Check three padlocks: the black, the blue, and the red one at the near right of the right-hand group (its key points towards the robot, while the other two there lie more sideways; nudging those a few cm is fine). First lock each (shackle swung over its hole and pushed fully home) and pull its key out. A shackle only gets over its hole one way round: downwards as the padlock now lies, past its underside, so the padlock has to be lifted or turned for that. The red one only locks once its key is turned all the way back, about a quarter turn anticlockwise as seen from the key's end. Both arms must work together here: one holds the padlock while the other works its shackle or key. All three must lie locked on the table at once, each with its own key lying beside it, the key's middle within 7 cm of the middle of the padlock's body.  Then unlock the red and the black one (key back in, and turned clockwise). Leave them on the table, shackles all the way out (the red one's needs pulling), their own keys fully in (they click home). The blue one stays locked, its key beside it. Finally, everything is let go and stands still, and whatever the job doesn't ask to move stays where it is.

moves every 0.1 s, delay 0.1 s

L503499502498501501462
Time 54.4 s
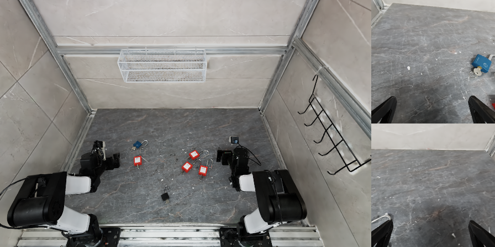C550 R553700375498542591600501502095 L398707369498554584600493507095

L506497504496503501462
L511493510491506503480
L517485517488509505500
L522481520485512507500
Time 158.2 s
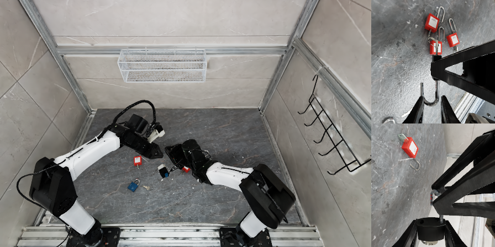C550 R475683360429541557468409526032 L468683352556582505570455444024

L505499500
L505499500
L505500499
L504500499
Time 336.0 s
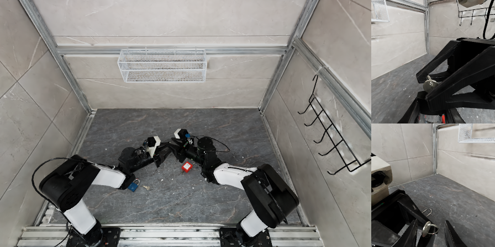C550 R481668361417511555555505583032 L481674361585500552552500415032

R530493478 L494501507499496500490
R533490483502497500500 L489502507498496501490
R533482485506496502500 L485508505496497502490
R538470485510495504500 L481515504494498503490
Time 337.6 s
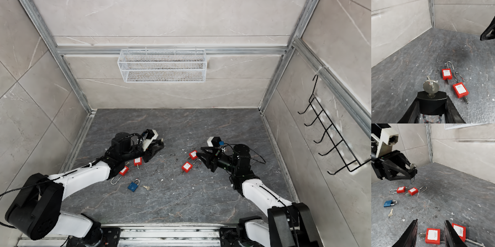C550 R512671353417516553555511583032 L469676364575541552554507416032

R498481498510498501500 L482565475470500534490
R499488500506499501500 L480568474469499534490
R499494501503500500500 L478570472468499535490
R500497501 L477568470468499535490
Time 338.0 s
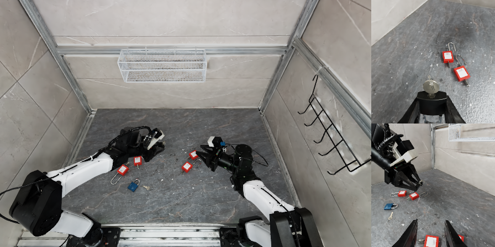C550 R511666352416511552553504585032 L469683364562564545554507416032

R500498501 L475563468468499535490
R501499502 L473560467469499535490
R501499502 L471558464469500536490
L469556462469500536490
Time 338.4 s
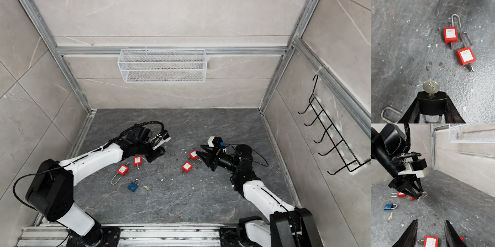C550 R511666352416511552553504585032 L468692364544583535553507416032

L467554460469500536490
L466551459469500535490
L465548459470499534490
L465549459472499531490
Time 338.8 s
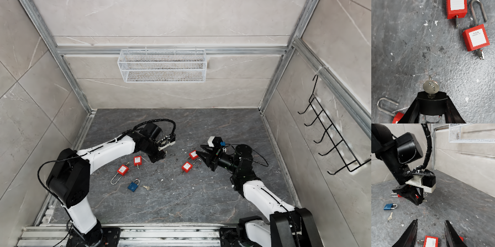C550 R511666352416511552553504585032 L467700363524595522552507415032

L465548458475499527490
L466544459477499524490
L469539462479499520490
L472535465481499516490
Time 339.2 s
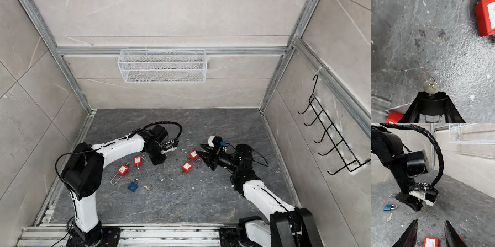C550 R511666352415511552553504585032 L465709361511598514551507414032

L473531466483499514490
L474530466484499513490
L474530466484499513490
L473533463483499514490
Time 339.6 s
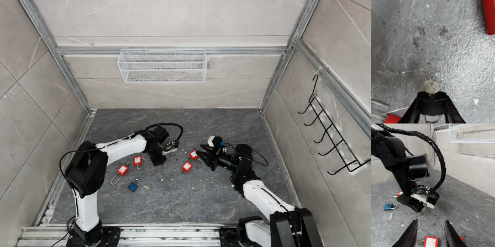C550 R511666352416511552553504585032 L465711362511598515551507414032

L472535462482499514490
L472536461482499514490
L472533461482499514490
L472530462482499514490
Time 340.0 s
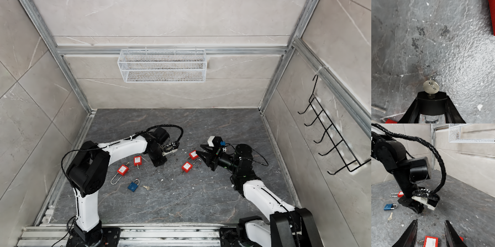C550 R511666352416511552553504585032 L465714362511598515551508414032

L472527462482499513490
L472526461482499513490
L472526461482499513490
L472526460482499514490
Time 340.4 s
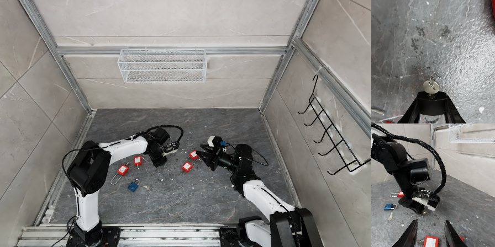C550 R511666352416511552553504585032 L465715362510598515551507414032

L473523463483499513490
L477515468485499511490
L482506474488499508490
L483505476489500508490
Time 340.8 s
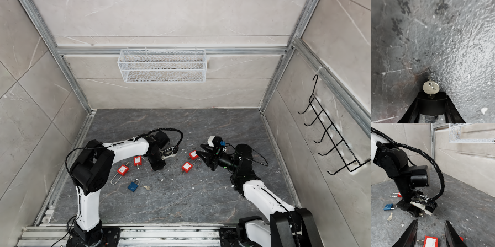C550 R511666352416511552553504585032 L462719359506599509551505414032

L484505478490500508490
L484505479490500507490
L486504479491500507490
L486504480491500506490
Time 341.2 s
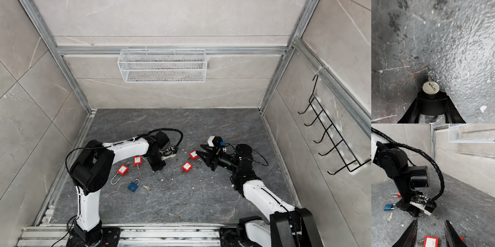C550 R511666352416511552553504585032 L462719358505600508552504414032

L486504481491500506490
L487504481492500506490
L487504482492500506490
L488504484493500506490
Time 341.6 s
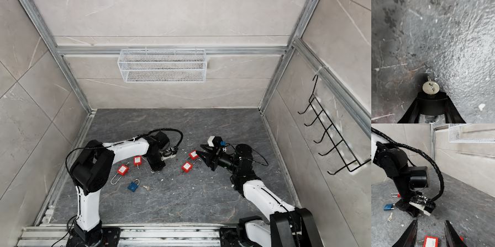C550 R511666352416511552553504585032 L461719356504600506552503414032

L489504486494500505490
L490503488494500504490
L492503490495500503490
L493503491496500503490
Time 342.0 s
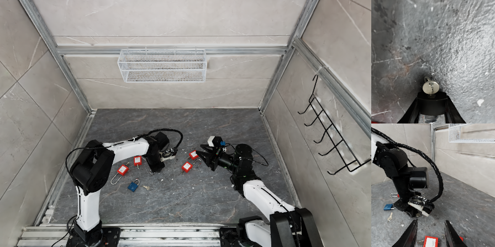C550 R511666352416511552553504585032 L460719355502600503552502414032

L494503492496500503490
L494503492496500503490
L494503493497500502490
L495503494497500502490
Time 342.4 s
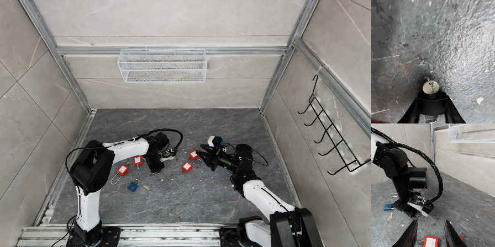C550 R511666352416511552553504585032 L460719354502600503552501414032

L495503494497500502490
L495503494497500502490
L495503494497500502490
L496502495498500502490
L496503495
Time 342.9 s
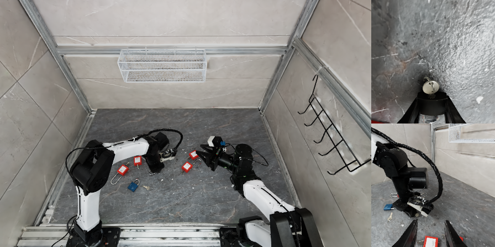C550 R511666352416511552553504585032 L460719354501600502552501414032

L496503495
L496502496
L503500505502500499490
L510498515506500496490
L509498514506500496515
L509498514506500496515
L508498513505500496514
L510495514506500495500
L510495514506500495500
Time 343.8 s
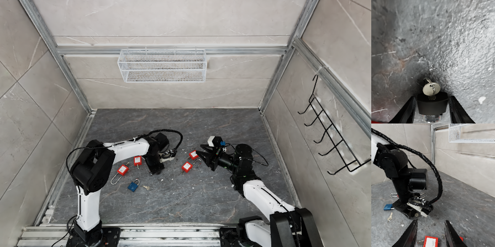C550 R511666352416511552553504585032 L459720354500600502552502414045

L510495514506500495500
L510495514506500495500
L510495514506500495500
L510489514506500495500
L510483514506500495500
L508469514506500495500
L506454514506500495500
L497439515508500494500
L488428515510500493500
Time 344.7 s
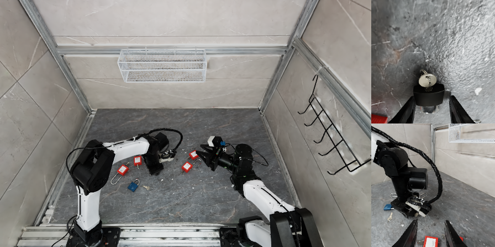C550 R511666352416511552553504585032 L458716352497600498552500414046

L478429513510500492500
L474437512510501493500
L480452511509502493500
L488462510508503494500
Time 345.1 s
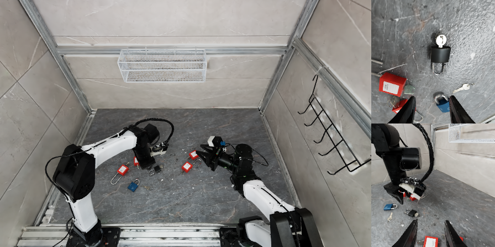C550 R511666352416511552553504585032 L447701352499600500554500416046

L498472511508504494500
L504477513509503494500
L508478516510503493500
L509478517511502493500
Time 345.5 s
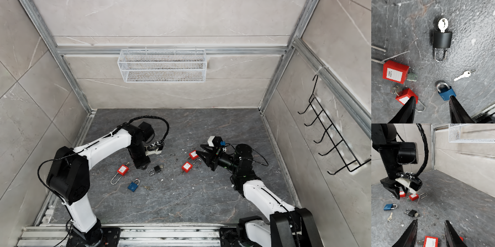C550 R511666352416511552553504585032 L445699350497600497553499415046

L509478517511502492500
L509478518511501492500
L509480517510501493500
L508486514507501494500
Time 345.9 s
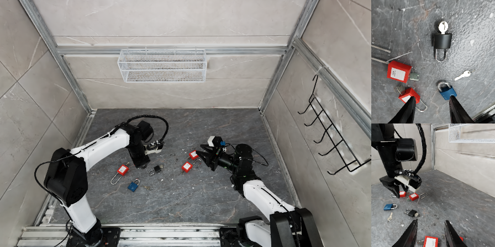C550 R511666352416511552553504585032 L445696352501600503552502415046

L507494510504501496500
L504499504
L502501502
L500501501
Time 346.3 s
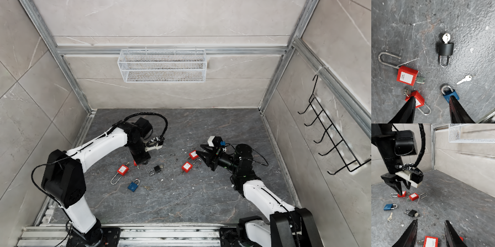C550 R511666352416511552553504585032 L447694354504600507551503414046

hold
hold
hold
hold
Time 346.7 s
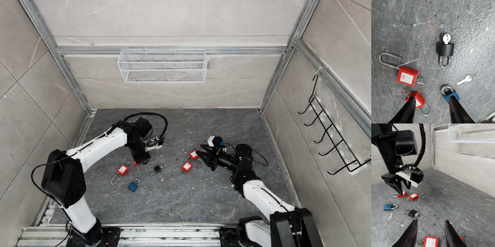C550 R511666352416511552553504585032 L447694354505600507551503414046

hold
hold
hold
hold
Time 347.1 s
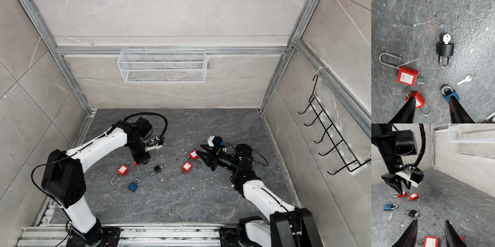C550 R511666352416511552553504585032 L447694355505600507551503414046

hold
hold
hold
hold
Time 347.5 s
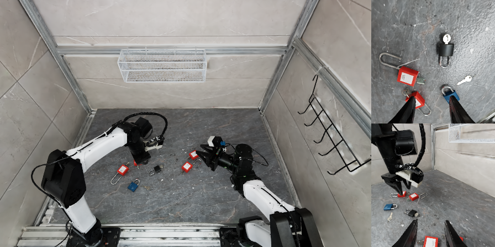C550 R511666352416511552553504585032 L447694355505600507551503414046

done
